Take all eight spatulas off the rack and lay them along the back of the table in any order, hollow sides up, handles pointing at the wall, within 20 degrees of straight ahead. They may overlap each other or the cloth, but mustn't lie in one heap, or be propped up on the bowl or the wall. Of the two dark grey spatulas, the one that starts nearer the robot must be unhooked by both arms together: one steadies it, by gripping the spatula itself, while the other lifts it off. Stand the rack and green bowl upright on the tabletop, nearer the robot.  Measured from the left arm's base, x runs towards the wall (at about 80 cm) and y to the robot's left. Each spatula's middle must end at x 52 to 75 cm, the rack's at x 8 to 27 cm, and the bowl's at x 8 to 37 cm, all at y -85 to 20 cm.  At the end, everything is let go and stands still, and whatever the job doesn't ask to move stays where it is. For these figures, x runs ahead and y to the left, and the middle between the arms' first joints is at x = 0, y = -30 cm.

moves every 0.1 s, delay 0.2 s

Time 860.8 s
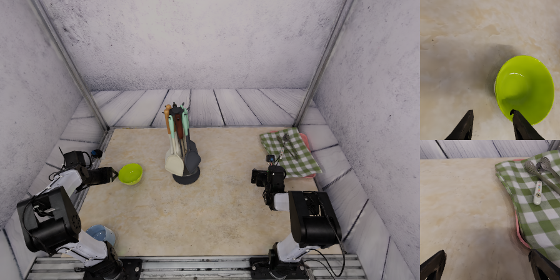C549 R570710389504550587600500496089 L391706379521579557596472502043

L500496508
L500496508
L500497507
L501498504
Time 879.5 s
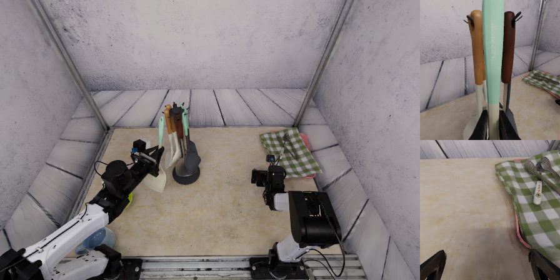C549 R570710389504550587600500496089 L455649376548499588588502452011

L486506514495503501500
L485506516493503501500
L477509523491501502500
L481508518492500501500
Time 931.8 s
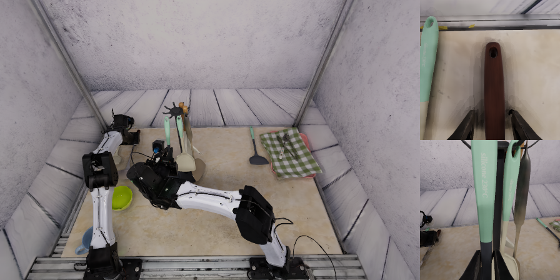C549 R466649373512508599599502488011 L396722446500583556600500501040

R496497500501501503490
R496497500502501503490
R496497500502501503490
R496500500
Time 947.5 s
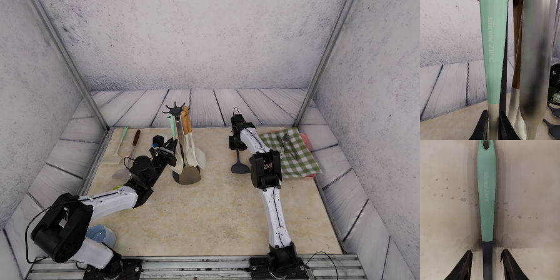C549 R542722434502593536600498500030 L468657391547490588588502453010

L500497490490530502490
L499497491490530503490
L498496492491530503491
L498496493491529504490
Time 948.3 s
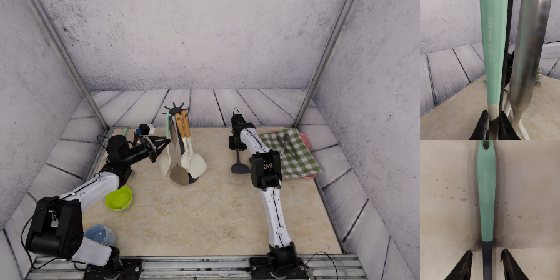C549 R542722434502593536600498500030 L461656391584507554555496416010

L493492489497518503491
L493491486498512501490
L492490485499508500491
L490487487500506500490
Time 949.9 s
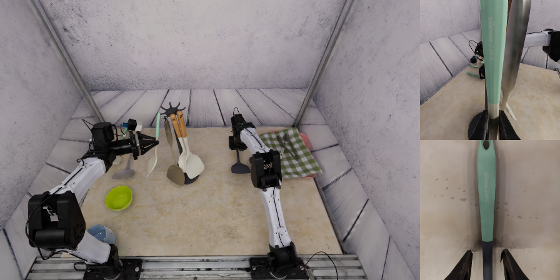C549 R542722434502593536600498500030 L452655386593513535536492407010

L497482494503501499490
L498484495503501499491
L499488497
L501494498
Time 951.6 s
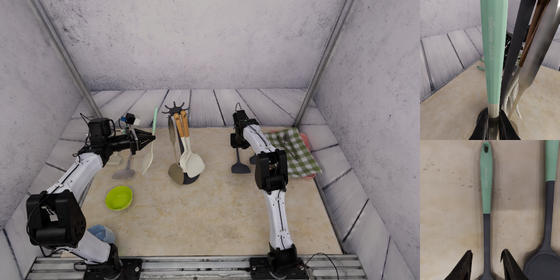C549 R542707426499592540600500502030 L446655394585523548551486415010

R475466492518489509500 L480533532487483508500
R473465494522488511500 L479537533485481508500
R471465486523487512500 L476539540484479509500
R467457487526486513500 L475542541483478510500
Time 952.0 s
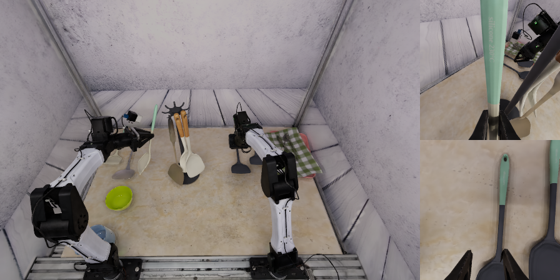C549 R536702420488586549599507511030 L442661402575534557564483425010

R464450492529485514500 L474543540482477511500
R464450492529485514500 L474543539482477511500
R465452490528485514500 L476543538482477511500
R465454488528485515500 L476544537481477510500
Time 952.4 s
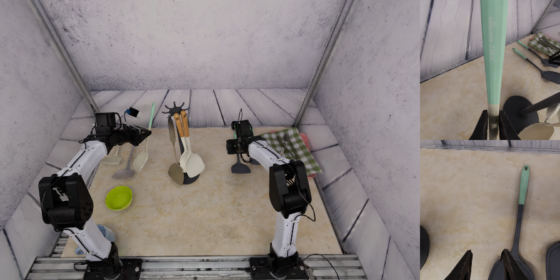C549 R528695413472573562596515525030 L434669414559548564579480442010

R466454486528484515500 L475546536481476510500
R466453485528484515500 L474546534481476511500
R466450484529485515500 L473547532481476511500
R466449482529485515500 L473547531480477511500
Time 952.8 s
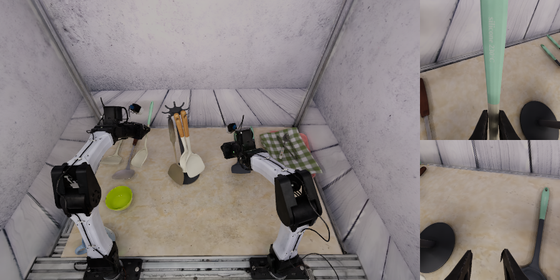C549 R520688408456555570589520540030 L428677426541562567591480463010

R467449481528485514500 L474549530480477511500
R469449481528486514500 L474552527480478511500
R477456485523489512500 L480548515483482509500
R478457483522489512500 L484553509484485508500
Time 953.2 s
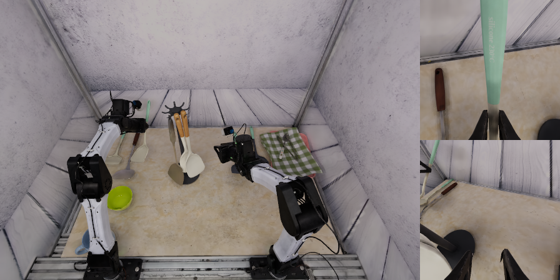C549 R511680403441534573580520556030 L422685439522573564597485484010

R478457481523489513500 L486557507485487507500
R481462482519490511500 L489549509489490506500
R478460478520489512500 L492554506491493505500
R477458477522488513500 L495558503492495504500
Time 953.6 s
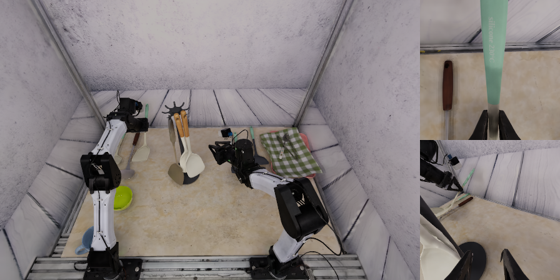C549 R505673399432517571573517566030 L419695443512580559599488496010

R482468480518491511500 L496546503495496504500
R482471479517490510500 L498550505496497503500
R484477481515491509500 L499551506496498503500
R484481481514491509500 L499551506497498503500
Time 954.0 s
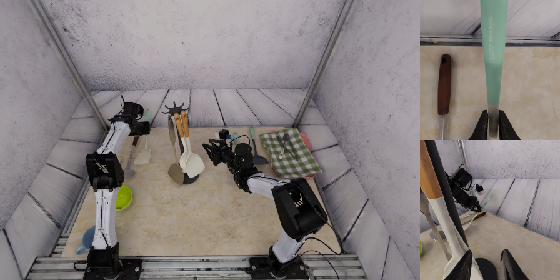C549 R499664394425498566565511575030 L418703444510582556599489499010

R488487484510493507500 L498545505497498503500
R490488486509494506500 L498542503497498503500
R492489486508495506500 L499538504497498503500
R492491487507495505500 L499538503497498503500
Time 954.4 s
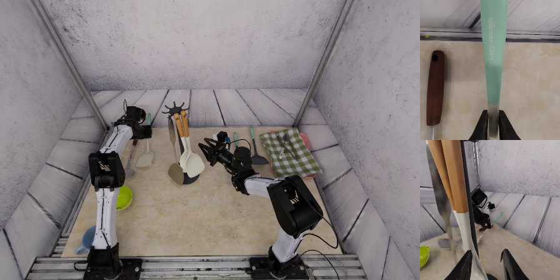C549 R495659391421486560559506580030 L418710445510583555599489500011

R492494487506495505500 L499540503497498503500
R493495489505495504500 L499541503497499503500
R493496489505496504500 L499542503497499503500
R493496489505496504500 L499543503497499503500
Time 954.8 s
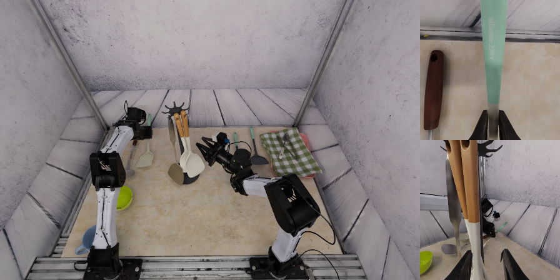C549 R493656389419479555556503583030 L418711446509583556599489500011

R494495489505496503500 L499544502497499503500
R496497491503497503500 L499542501497499503500
R498498493502498502500 L498539500496499503500
R498500495 L498537500496499503500
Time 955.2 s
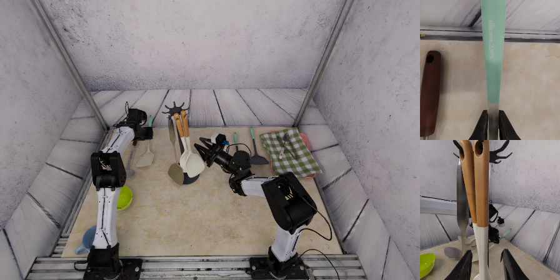C549 R491655387418475551553500585030 L418713447509582557599489500011

R498502496 L498537499496499503500
R498503496 L498536499496499503500
R498503496 L498536499496499503500
R498503496 L498533498496499502500
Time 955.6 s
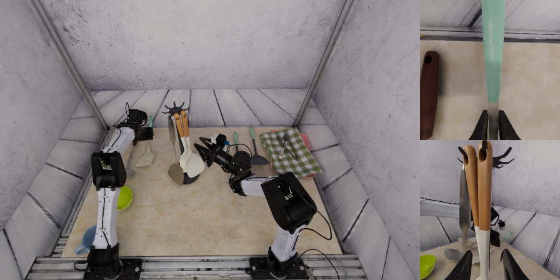C549 R491654386418473551553500585030 L418714447509582557599489500011

R499503497 L498526495495499502500
R500503499 L496517493495499501500
R500502500 L496508491495499501500
L497504491495499501500
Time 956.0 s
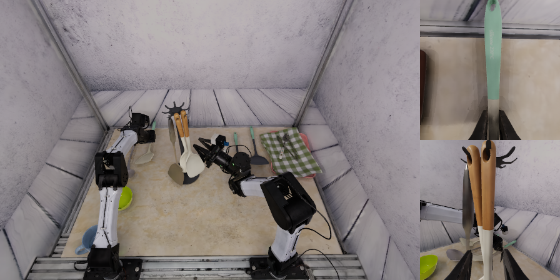C549 R491654385418473550552500585030 L419722449508582557600490500011

L499503492496499501500
L499500495
L500497499
L500496501
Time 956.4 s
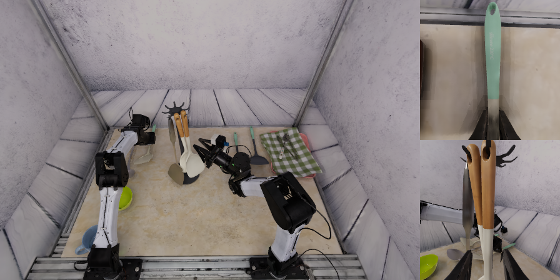C549 R491654385418473550552500585030 L418724446506584553600492501011

L501495501
L500495501
L501495501
L500495501
L500496501
L500496501
L500496501
R493504506500503500500 L501496501501500499521
R487507510500505500500 L500496501501500499521
R484508514500506500500 L500496501501500499514
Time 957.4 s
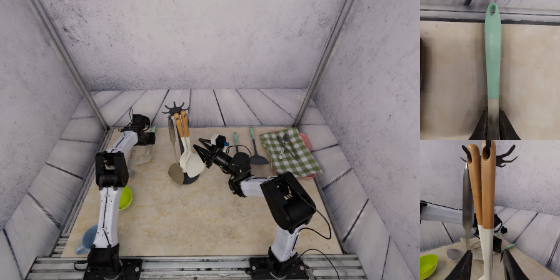C549 R490655385418473550552501585030 L419724446506584553600492501017

R490499514502506500500 L499497501
R494488514504506501500 L499497501
R495485513504505501500 L500497501
R493488513503504501500 L499497501
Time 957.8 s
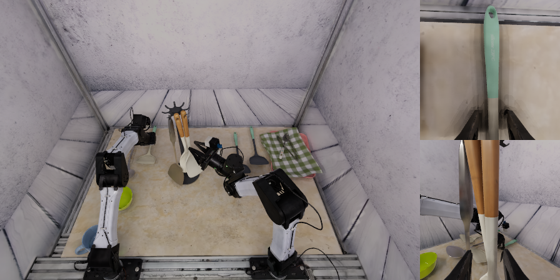C549 R486659387419475553554502584030 L419724446507584553600491501030

R492492512502503500500 L499497501
R493494512501503499500 L499497501
R493493511501503499500 L499497501
R493492511501503500500 L499497501
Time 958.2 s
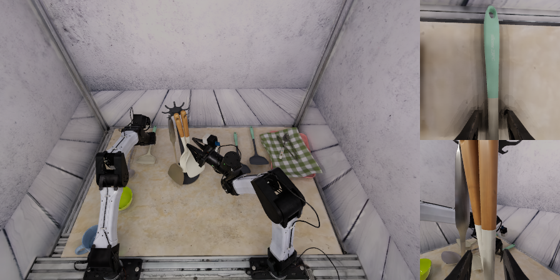C549 R483658390419474553555501584030 L419724446507584553600491501030

R494494509 L499497501
R497496508 L499497501
R499496507 L499497501
R500494506 L499498501
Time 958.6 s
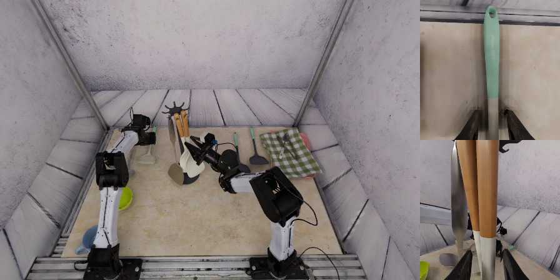C549 R481657391420474554555501583030 L419724446507584553600491501030

R500493506 L499498501
R500493506 L499498501
R500495505 L500498501
R500498503 L501498501
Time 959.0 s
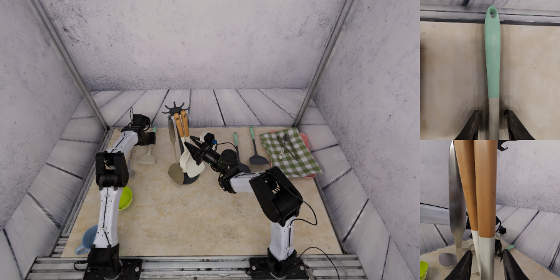C549 R481656392420474554556501583030 L419724446507584553600491501030

L501498501
L501498501
L501498501
L501498501
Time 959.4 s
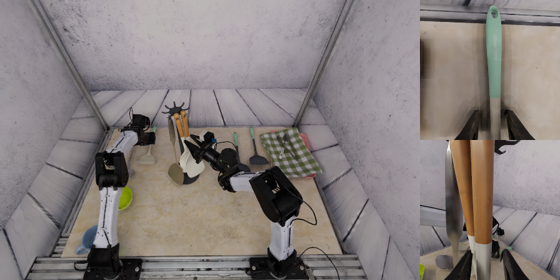C549 R481656392421474555557501582030 L419724446507584553600491501030

L501498501
L501498501
R500499500500500500470 L501498501
R500500500500500500470 L501498501
R500500500500500500485 L501498501
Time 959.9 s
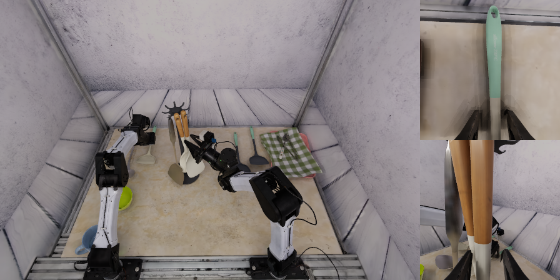C549 R481656392421474555557500582016 L419724446507584553600491501030

R500500500500500500485
R500500500500500500485 L501498501
hold
L501498501
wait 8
R505498496497500496490
R510495493494499491490
R515494489491499486490
R519493484489499483490
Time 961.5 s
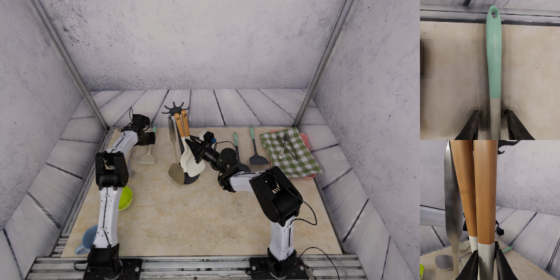C549 R481656392421476556557501582016 L419724446507584553600491501030

R521493482489499484490
R520495482490499485490
R517499484492498490490
R514497486496498494490
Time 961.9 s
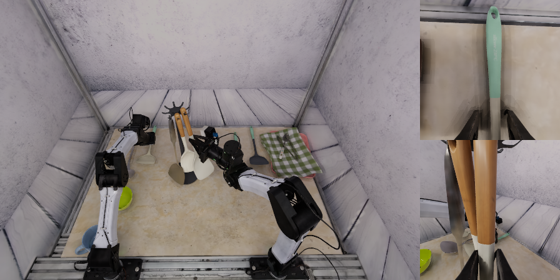C549 R487653389419495558558501581016 L419723446507584553600491501030

R513493487499498498490
R514489486
R516486485
R515485485
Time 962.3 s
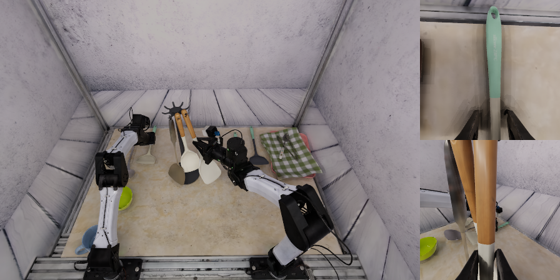C549 R490654387418503558558502582016 L419723446507584553600491501030

R513484486503498501490
R512486486503498501490
R511487486503498501490
R511487486503498502490
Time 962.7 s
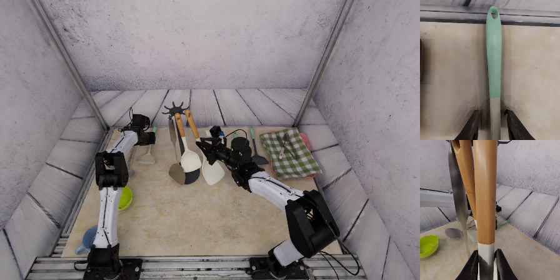C549 R493652385419504558558502581016 L419723446507584553600491501030

R510486486503498502490
R508487488503498502490
R505487489503498502490
R504489490503498502490
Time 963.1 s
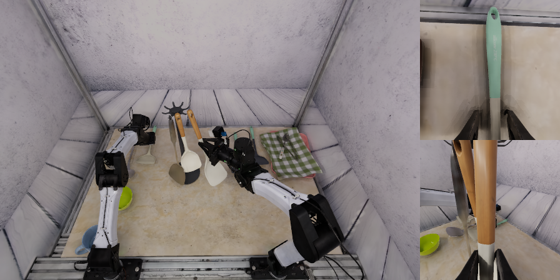C549 R495652384419504558559502581016 L419723446507584553600491501030

R504489491503498502490
R504488491504498502490
R504488491504498502490
R503488492504498502490
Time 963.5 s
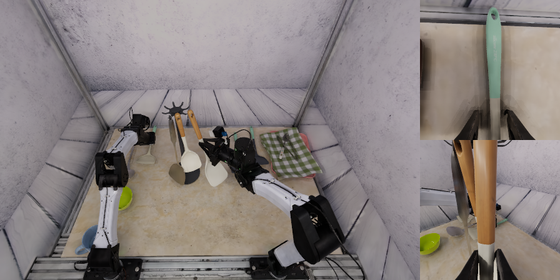C549 R496652383419505558558502581016 L419723446507584553600491501030

R501490495503498502490
R500494498
R500498500
hold
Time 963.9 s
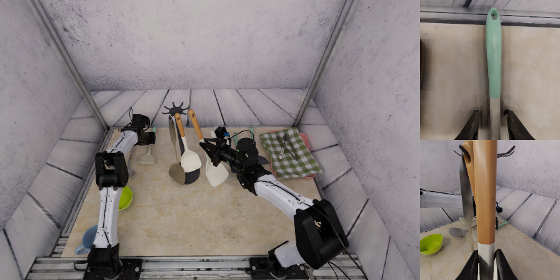C549 R496649381418502557557501582016 L419723446507584554600491501030

hold
hold
hold
R507503514497504498506 L500490496500500500508
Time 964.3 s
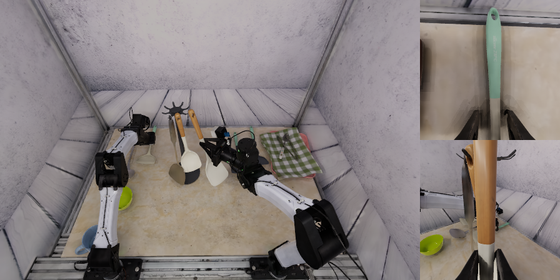C549 R496648381417501556556500583016 L419723446507584554600491501030

R515506527494508497500 L500480492500500500508
R521508538491511495500 L500471488
R522510544488512494500 L501470482
R522513545487513493500 L502477478498501500500
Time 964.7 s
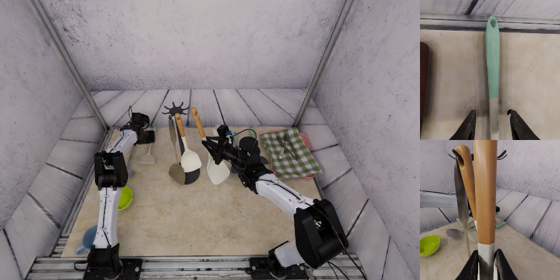C549 R500648386420503560560502580016 L419716447507582557600491501037

R523516545486513493500 L502487474496501500500
R523519545485514492500 L505493470499502500500
R524520545485514492500 L507492470502502499500
R524520543485514492500 L510489471506503499500
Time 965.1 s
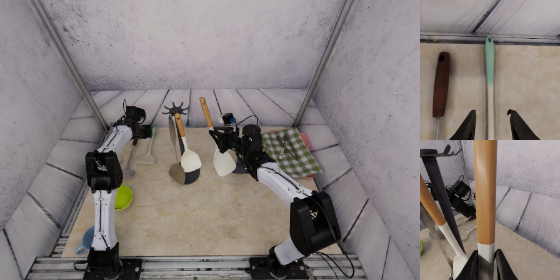C549 R507649400428512569570506571016 L419704441507580559600491501037

R523523542484514492500 L515482476512504498500
R522526542484515492500 L519481476515506497500
R519526537485514492500 L519485479514506497500
R517530536484515492500 L519484479516506496500
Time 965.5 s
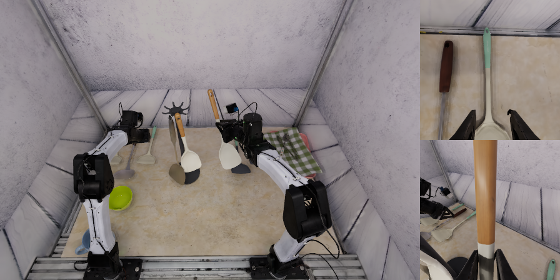C549 R514652413439524576579509561016 L421698429509576564600490498037

R517533537483516491500 L520484478518506496500
R514529531485514493500 L518489480515506497500
R512535528484515493500 L519485480516506497500
R509539525482516492500 L520482479518506496500
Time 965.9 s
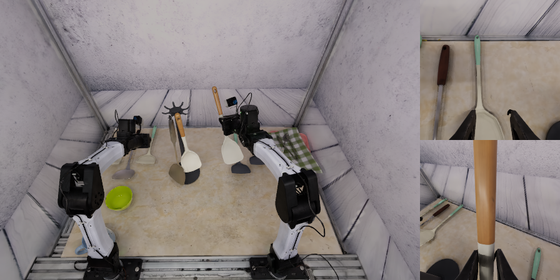C549 R518657425451536580587510549016 L425692420514565575599489492037

R506534522485514493500 L517489479514505497500
R501540519484515493500 L518486478515506497500
R495546515483516493500 L519483477516506496500
R493540512485514493500 L517490478513505497500
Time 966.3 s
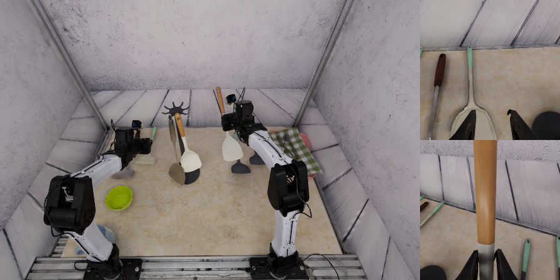C549 R521665433464548580593510536016 L429684413518551584598489486037

R491545511485515493500 L519488477514506496500
R492548509484516492500 L520486478515506496500
R493543509486516493500 L518491477513505496500
R492548507485515493500 L519488477513505496500
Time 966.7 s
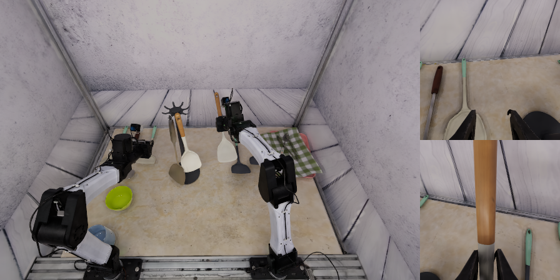C549 R517675438476558578597508523016 L434678405523538590597489479037

R493552504485515492500 L520485476514505496500
R495548504486514492500 L518489477513505497500
R498552502487513493500 L519487476514505497500
R500554500488511493500 L521486475516504497500
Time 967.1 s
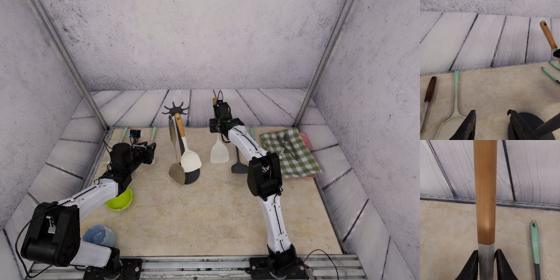C549 R512686443487566574599506511016 L440672397530523593595490472037

R503546498490509494500 L518491479513503497500
R503544499493507494500 L520489479514503497500
R503543500495505495500 L520486479515503497500
R502535500496503496500 L518491481512502498500
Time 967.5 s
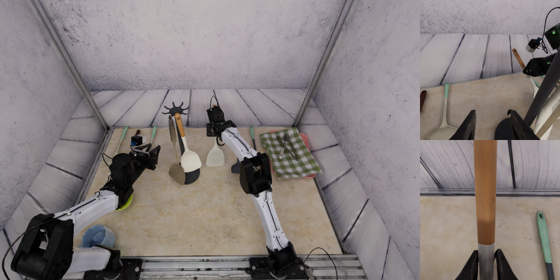C549 R512699444495572569600504504016 L447665390535507593593492465037

R501540501497502497500 L521489481513502498500
R501545501497502497500 L520489484513501498500
R502547501497502497500 L521492484512502499500
R502538501497502497500 L512498490508500500500
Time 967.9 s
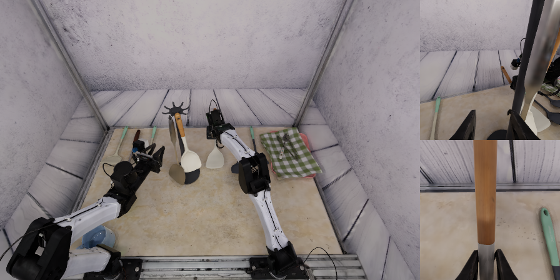C549 R512705445496572569600503503016 L455658383540492591591494460037

R502533501497502497500 L509502493506499500500
R502528501498502497500 L509506494505499501500
R502530501497502497500 L511509494504500502500
R502532500497502497500 L511513496502500503500
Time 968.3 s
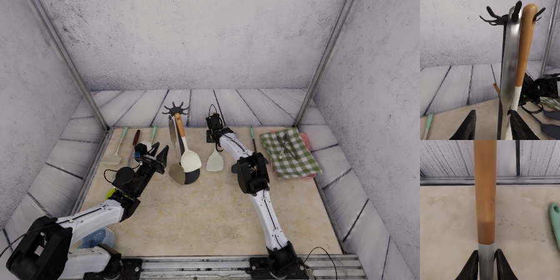C549 R512711446496572569600503503016 L459652379541480589590495457037

R502533499496502497500 L509516498501500503500
R502533498496502496500 L509518498500500503500
R503534498496502496500 L508519498500500503500
R503534497496502496500 L509519498499500503500
